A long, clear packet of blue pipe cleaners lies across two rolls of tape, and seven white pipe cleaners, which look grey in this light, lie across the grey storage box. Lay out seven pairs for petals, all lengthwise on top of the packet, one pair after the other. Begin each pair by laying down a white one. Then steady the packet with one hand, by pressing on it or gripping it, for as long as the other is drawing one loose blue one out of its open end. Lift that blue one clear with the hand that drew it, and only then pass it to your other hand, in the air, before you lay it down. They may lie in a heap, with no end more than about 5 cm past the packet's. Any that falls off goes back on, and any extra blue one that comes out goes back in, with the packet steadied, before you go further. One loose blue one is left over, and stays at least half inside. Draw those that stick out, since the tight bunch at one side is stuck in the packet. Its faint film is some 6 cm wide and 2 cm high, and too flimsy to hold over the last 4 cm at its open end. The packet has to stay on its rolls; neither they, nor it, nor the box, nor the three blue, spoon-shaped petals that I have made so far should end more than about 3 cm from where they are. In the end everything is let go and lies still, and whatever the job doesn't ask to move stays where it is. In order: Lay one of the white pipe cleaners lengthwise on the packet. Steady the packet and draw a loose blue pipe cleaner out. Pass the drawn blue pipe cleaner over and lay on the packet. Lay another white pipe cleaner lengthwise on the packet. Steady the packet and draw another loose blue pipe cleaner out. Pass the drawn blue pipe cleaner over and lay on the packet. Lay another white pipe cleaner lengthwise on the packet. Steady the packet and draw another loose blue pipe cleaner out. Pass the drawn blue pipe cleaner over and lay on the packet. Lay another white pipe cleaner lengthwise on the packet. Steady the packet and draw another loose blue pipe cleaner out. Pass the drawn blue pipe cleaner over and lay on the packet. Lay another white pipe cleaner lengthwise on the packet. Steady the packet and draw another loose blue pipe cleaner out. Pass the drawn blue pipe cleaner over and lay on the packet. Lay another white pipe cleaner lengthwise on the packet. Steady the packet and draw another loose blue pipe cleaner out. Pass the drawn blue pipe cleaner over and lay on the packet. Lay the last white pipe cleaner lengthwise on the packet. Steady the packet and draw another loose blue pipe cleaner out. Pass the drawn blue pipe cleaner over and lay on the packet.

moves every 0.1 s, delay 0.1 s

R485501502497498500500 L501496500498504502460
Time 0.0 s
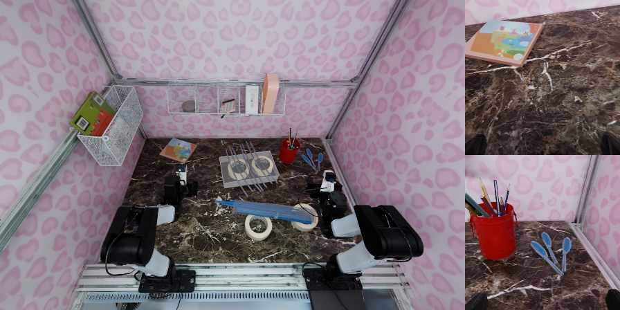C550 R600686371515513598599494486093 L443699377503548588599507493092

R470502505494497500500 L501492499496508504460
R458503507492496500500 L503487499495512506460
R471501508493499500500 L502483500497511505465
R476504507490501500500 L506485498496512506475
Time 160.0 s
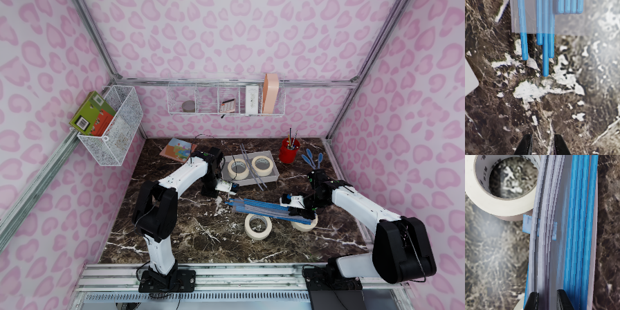C550 R561700335450587504509501600014 L480697354515599497482499402018

R502494505501504500500 L511510498
R502496505500504500540 L514511497
R502498505500505500540 L515512496
R502499506500505500540 L514513495
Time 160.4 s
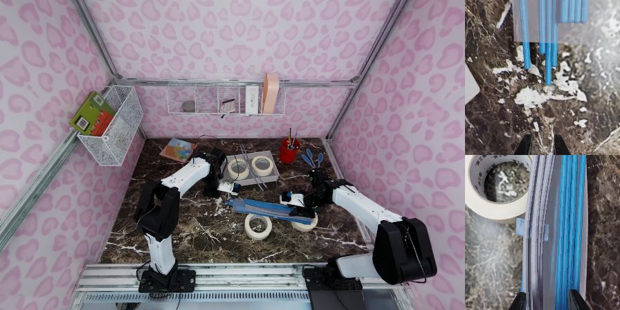C550 R561699337450587506512500599043 L483698354515599497482500402018

R503500508500505499536 L513513494
R502504507500504499526 L512514494
R502508506501503500509 L512515495
R502514503 L511516495
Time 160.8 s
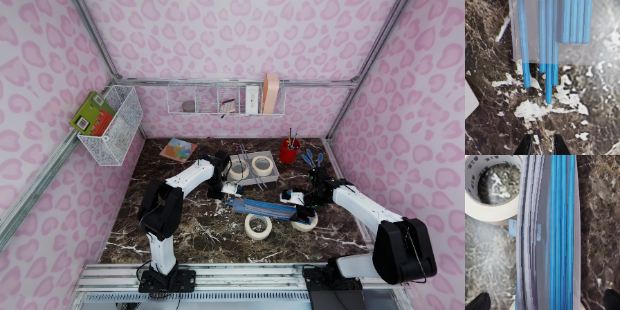C550 R561698338451587509516500599089 L487701353515599497482500402018

R502518501 L509517495
R502523497 L508518495
R501522497 L506517496
R501518497 L505514497
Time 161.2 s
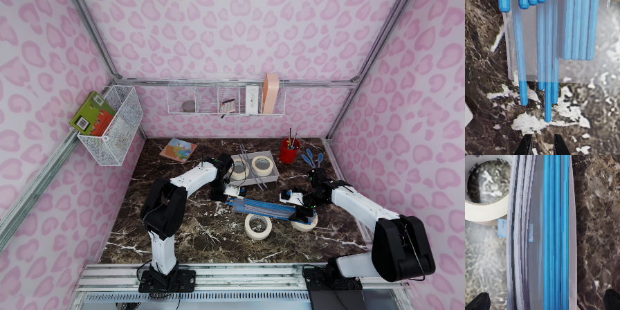C550 R561702339451586510517499599089 L489705353515599497482499402018

R501516498 L504513497
R501516497 L504513497
R501518496 L503515496
R502515495 L503515496
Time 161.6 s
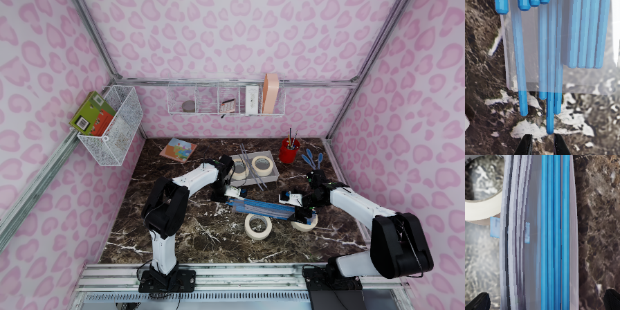C550 R561704340451586510517498598089 L490707353515599497482500402018

R502512495 L503514496
R501509496 L503511496
R501509495 L503509496
R502509494497500499500 L502507496
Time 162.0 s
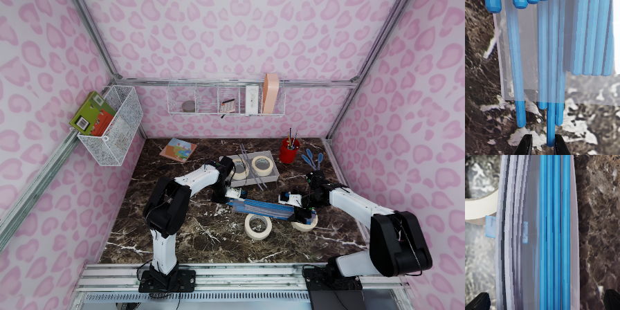C550 R561705340450586511517498598089 L490709353515599497482500402018

R502509494497500499500 L501507496
R502508494497500499468 L501506495
R501505496498500500468 L501506495
R501502499499500500483 L501505496
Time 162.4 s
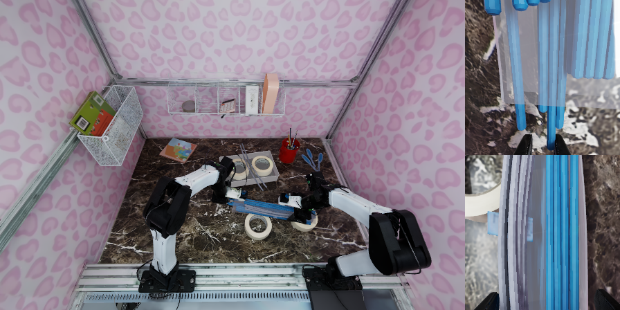C550 R561707339451587509517500598069 L490710353515599497482500402018

R501502499500500500494 L500503498
R501502499500500500494
R501501499500500500494
R500502499500500500504
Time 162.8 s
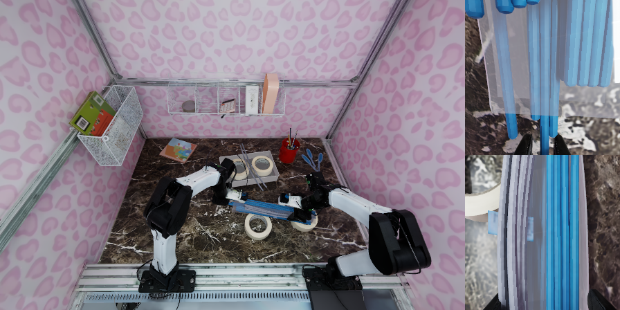C550 R561707339451587509517500598063 L490711352515599497482499402018

hold
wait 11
L500500500500500500482
L500500500500500500482
L500500500500500500495
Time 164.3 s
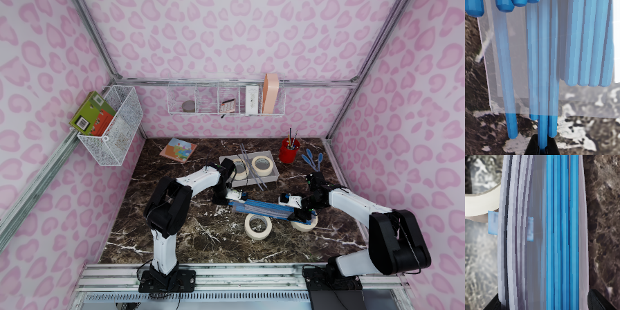C550 R561707339450586509518500598063 L490711352514599497482500402004

hold
hold
hold
L500496498499501500498
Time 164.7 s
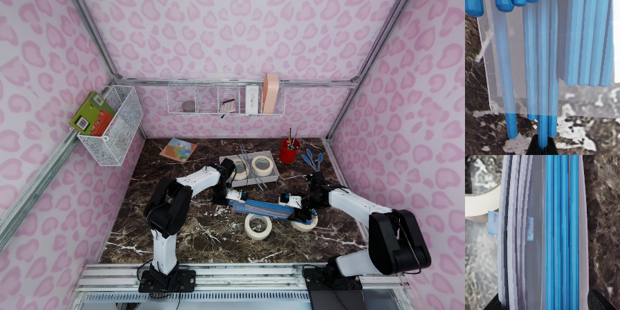C550 R561707339450586509518500598063 L490711352514599497482500402003

L499492497498501499498
L492492498496502500498
L485493499494503500498
L473493502493504500498
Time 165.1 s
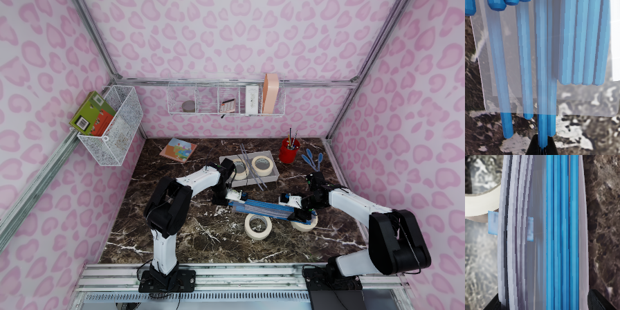C550 R561707339450586509518500598063 L490711351514599495482498402003

L461495504491504500498
L471496503493504500498
L472496504493504499498
L470497504493504499498
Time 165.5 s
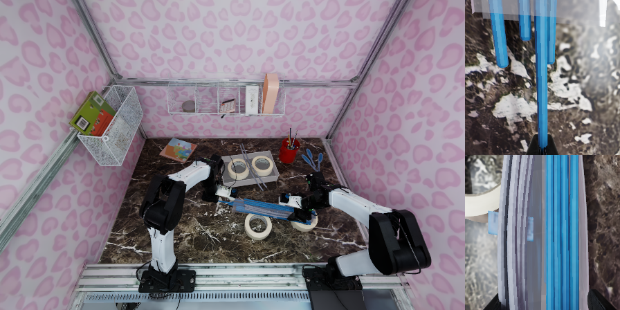C550 R561707339450586509518500598063 L477710353512599489482491402003

L474497503494504499498
L467497504493503499498
L465497504493503500498
L471497504494503499498
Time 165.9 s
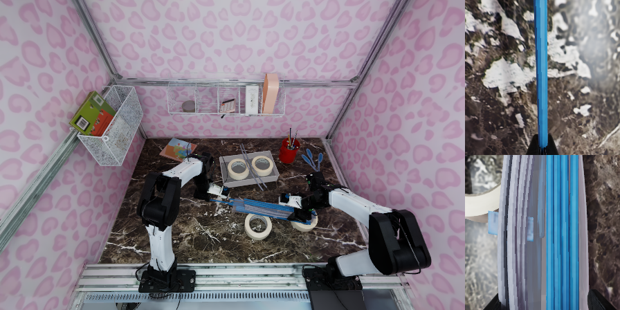C550 R561707339450586509518500598063 L468710355512598483481486403003

L466497504493503500498
L463497503493504500498
L469497502493504500498
L465497503493503500498
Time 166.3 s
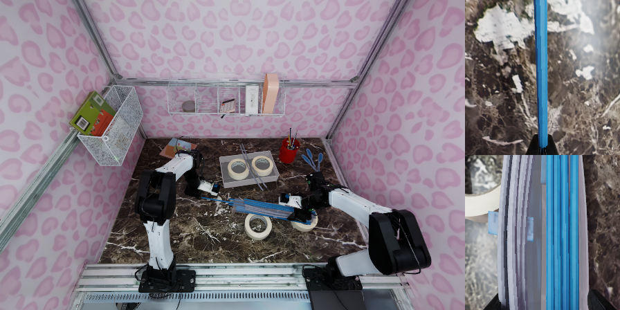C550 R561707339450586509518500598063 L456710358512597479482482403003

L463497503493503501498
L469497503494503500498
L464498502495503500498
L462498502496504500498
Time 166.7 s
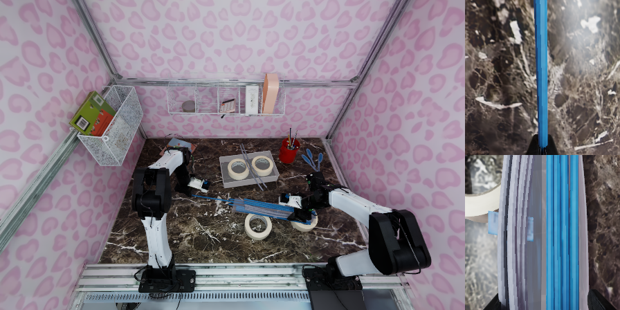C550 R561707339450586509518500598063 L447710360511596476482479404003

L468498502497503500498
L465498503497503500498
L463497502496503499498
L469497501496503499498
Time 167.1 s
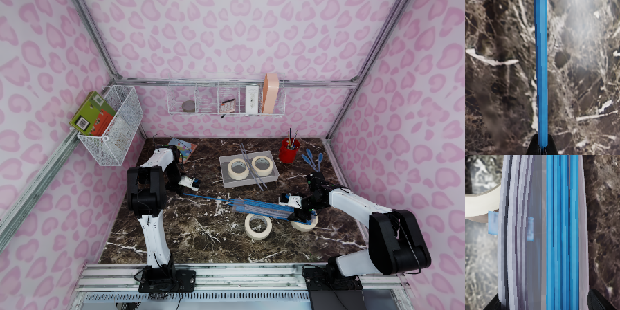C550 R561707339450586509518500598063 L435709363511596476482478404003

L464498500496502499498
L463498500496503499498
L470498500496503499498
L471496499496502499498
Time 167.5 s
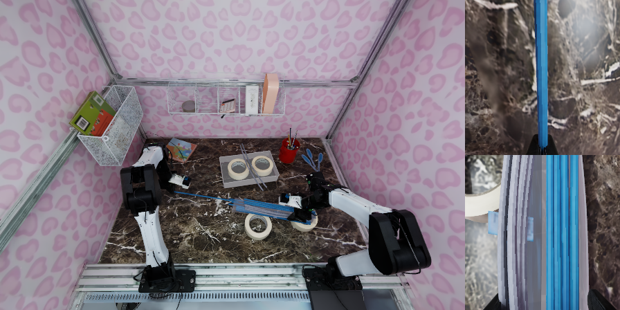C550 R561707339450586509518500598063 L425709365511596476483478404003

L475494498496502498498
L484482499500501497498
L493473497503500496498
L505463500506500497498
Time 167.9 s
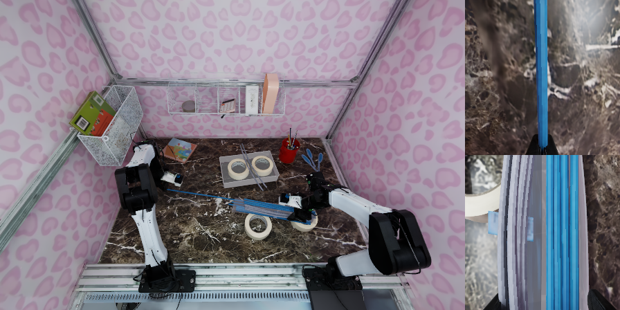C550 R561707339450586509518500598063 L417708367512597477483479404003

L514452508510501497498
L523448517513501497498
L530450522513501496498
L527465513508500496498
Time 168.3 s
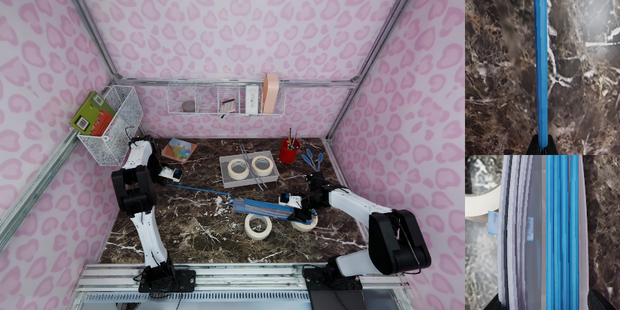C550 R561707339450586509518500598063 L421697372512599488482490402003

L518478504503499496498
L508486496501498497498
L504486496501498497498
L503487497501499497498
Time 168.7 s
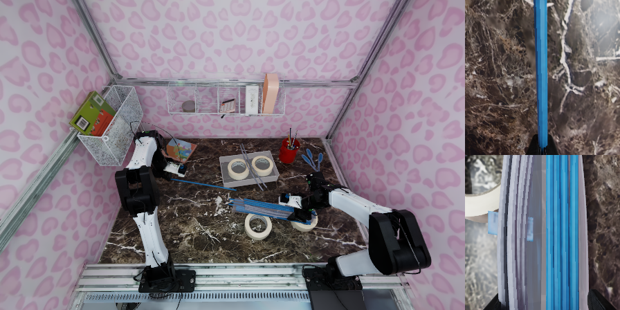C550 R561707339450586509518500598063 L425695374513599490481492402003

L503487497
L503487498
L501489500
L500493500
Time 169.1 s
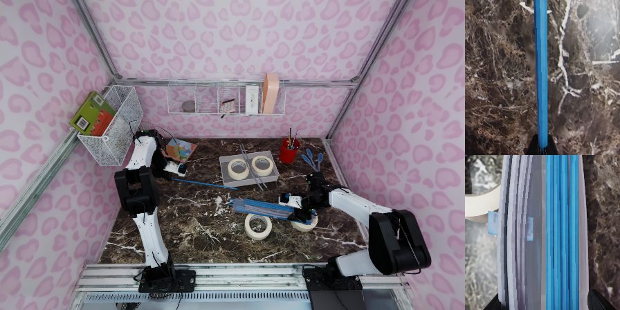C550 R561707339450586509518500598063 L426693373515598490481493402003

hold
L499502500
L498502501
L499502501
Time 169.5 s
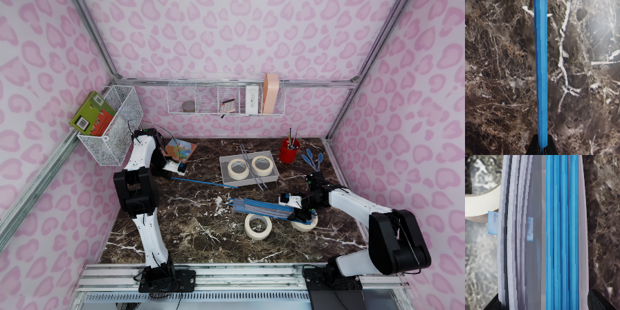C550 R561707339450586509518500598063 L426691373516598491481494402003

L499502501
L499503500
L500503500
L500503500
L500503500
L500503500
R501501499499500499527 L500503500
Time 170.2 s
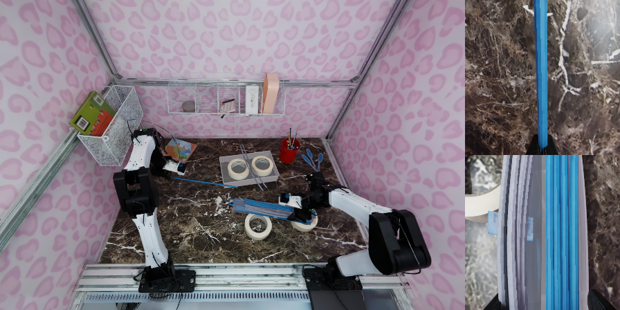C550 R561707339450586509518500598063 L426691373516598491481494402003

R501501499499500499527 L500503500
R500500499499500499516 L500503500
R499497501 L500503500
R499497501 L500503500
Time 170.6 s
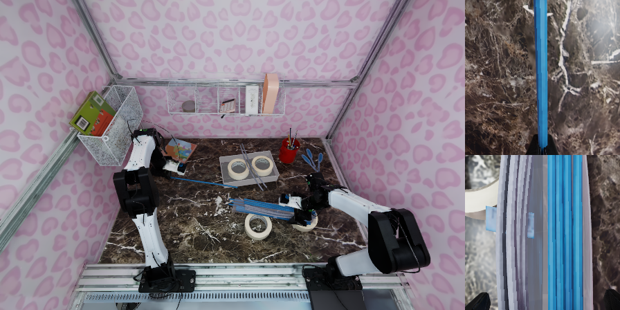C550 R562708338451587508518501598089 L426691373516598491481494402003

R499497501 L500503500
R499490501 L507503501501499501498
R499483501 L513503501502498500498
R499470503 L525501499503497500498
R499460504 L537495499504496500498
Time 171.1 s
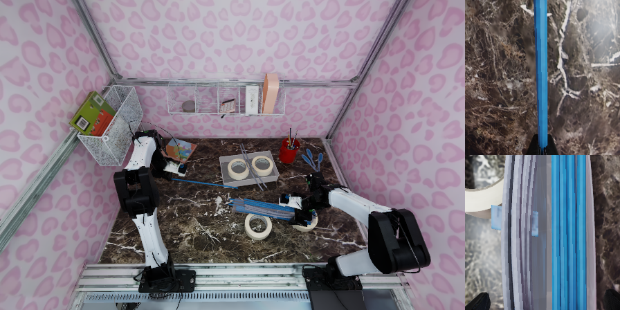C550 R562706338452587507518502598089 L427695372516598489483492402003

R499461507 L546488498506497500498
R501468507 L549485498507496500498
R502475508 L547486497506496500498
R502483505 L532489499505495499498
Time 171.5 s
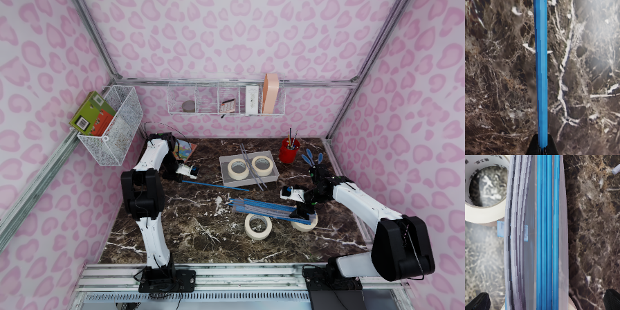C550 R562695341451587509518500598089 L442694370515598491483493402003

R503490510 L532491498505495499498
R504494515 L536491496504496499498
R504493523 L543490494505497499498
R503493519 L535488498505498499498
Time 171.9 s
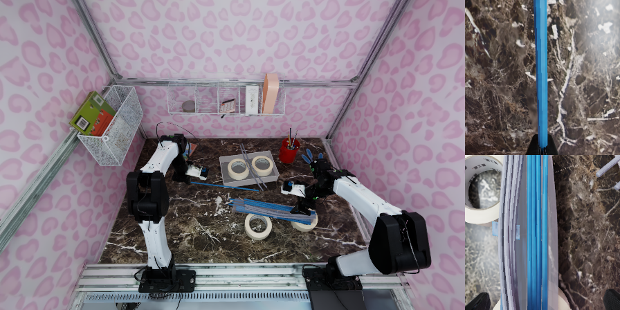C550 R563693346452587508519502598089 L453694368514599492484494401003

R500494510 L534489497505497499498
R499495503 L535489497505496498498
R499496502 L542490494504496498498
R499496502 L534489495504498498498
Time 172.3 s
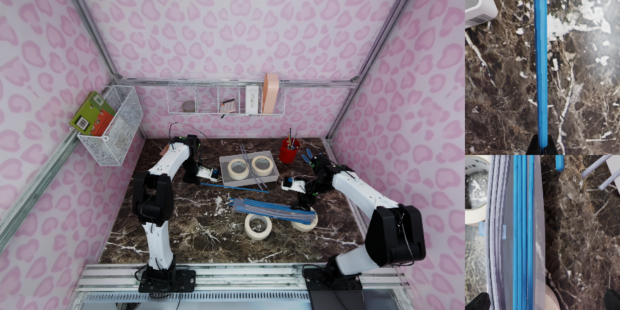C550 R563693347452587508519502598089 L464694366514599493485495401003

R499496503 L536489495504498498498
R499496503 L536489495504497498498
R499497503 L542489493504497499498
R498498501 L534489495504497499498
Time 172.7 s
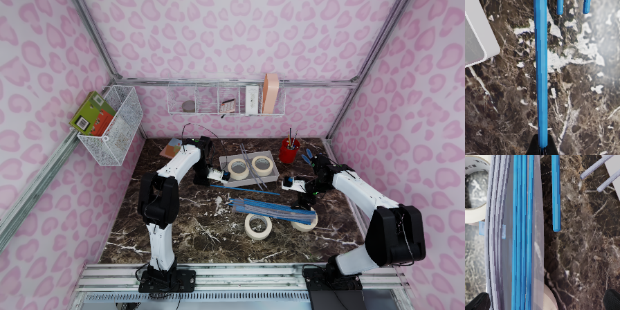C550 R563692348452587508518500598089 L475694363514599492484495401003

L535489497504497499498
L536489499504496499498
L542490499504497499498
L548493496503498499498
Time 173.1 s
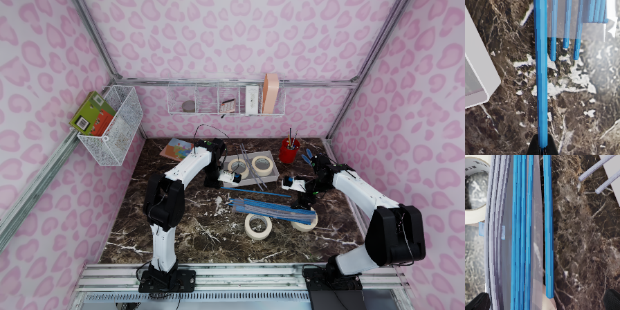C550 R563692348452587508518501598089 L484692361514599494485496401003

L548498494
L543500495501497501498
L530499498501497501498
R500500500500500500460 L525498499
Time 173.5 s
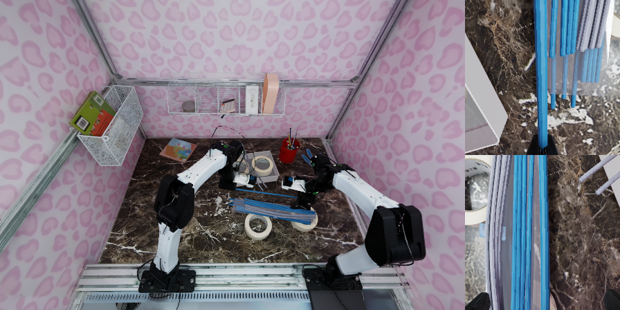C550 R563692348451587508518501598089 L500692359515599494483497402003

R500500500500500500460 L521498499501498501498
R500500500500500500474 L522498500502499500498
R500500500500500500494 L521499499
L517498499502500500498
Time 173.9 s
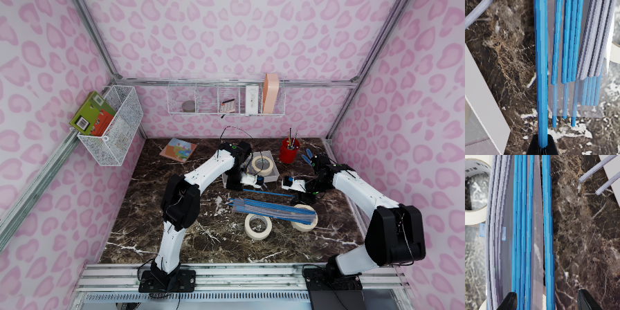C550 R563692348451587508518501598046 L506692358515599495484497401003

L515498501
L513498501
L513498501502500501498
L513499501
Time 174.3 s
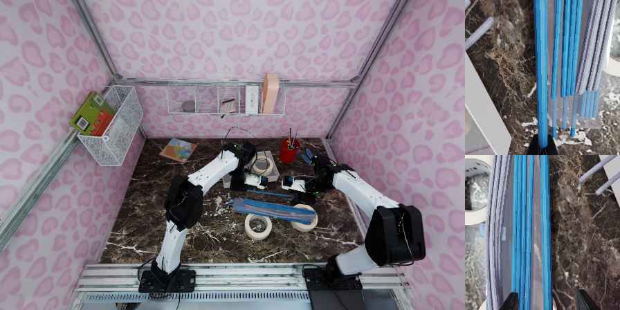C550 R563692348451587508518501598045 L510692357516599495483498401003

L513498501502501500498
L510499501
L507499501
L505498502
